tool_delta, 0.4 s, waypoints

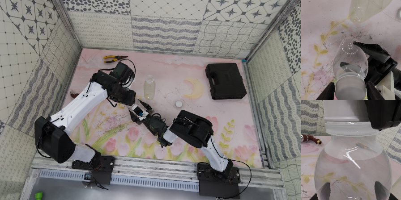R -73 834 398, -64 2 77, 73 -28 62, 62. L -96 742 382, 24 95 18, 92 -16 -36, 44. Camera 920, 1 89 46, 100 -1 0

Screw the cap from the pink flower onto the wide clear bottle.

R501502499498500500460 L503501478500500501507
